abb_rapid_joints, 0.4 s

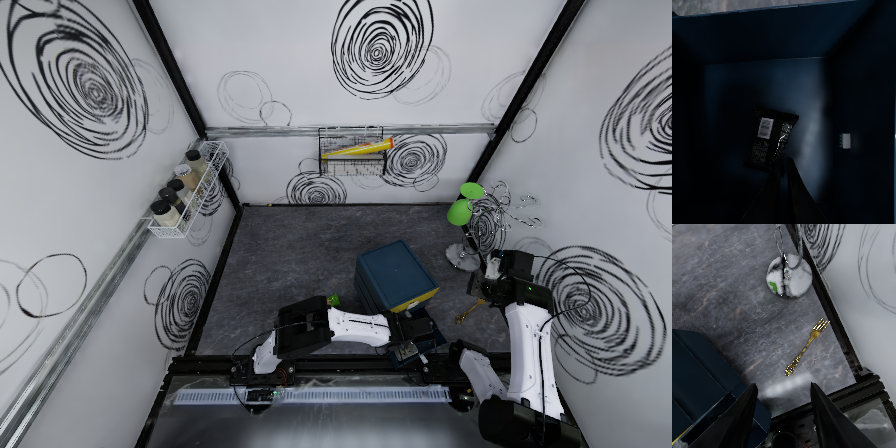R joints -23 48 54 -65 0 0, 189 -381 202, 46 -19 -87, -38 -92 0, 56. L joints -83 118 80 -30 -7 -10, 78 -156 42, 16 -37 -92, -94 -33 -3, 9. Camera -129 73 893, 65 -1 -76, -1 -100 0
T_ROB_R: MoveAbsJ [-22.6,48.1,53.7,-65.4,-0.4,-0.2], vmax, fine, tool0;
T_ROB_R: g_MoveTo 55.5;
T_ROB_L: MoveAbsJ [-83.3,117.8,80.0,-29.9,-6.6,-10.4], vmax, fine, tool0;
T_ROB_L: g_MoveTo 9.5;

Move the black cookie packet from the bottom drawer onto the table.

T_ROB_R: g_MoveTo 55.2;
T_ROB_L: MoveAbsJ [-83.2,117.2,80.3,-30.0,-5.4,-9.1], vmax, fine, tool0;
T_ROB_L: g_MoveTo 28.1;
